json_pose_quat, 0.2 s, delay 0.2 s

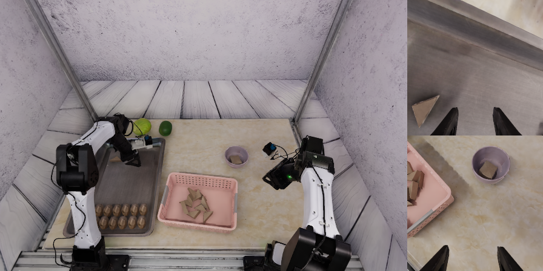R 266 -312 190, 43 37 -82, 64 -77 -1, 54. L 411 244 71, -2 -31 -95, -92 -37 14, 38. Camera -166 -79 887, 67 2 -74, 1 -100 -2
{"right": {"position": [0.266, -0.312, 0.190], "rotation": [0.104, -0.898, -0.325, -0.279], "gripper": 0.054}, "left": {"position": [0.411, 0.244, 0.071], "rotation": [0.138, 0.823, -0.545, 0.077], "gripper": 0.038}}

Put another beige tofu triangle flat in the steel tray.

{"right": {"position": [0.266, -0.312, 0.191], "rotation": [0.104, -0.898, -0.324, -0.279], "gripper": 0.055}, "left": {"position": [0.332, 0.153, 0.119], "rotation": [0.089, 0.954, -0.281, 0.058], "gripper": 0.032}}
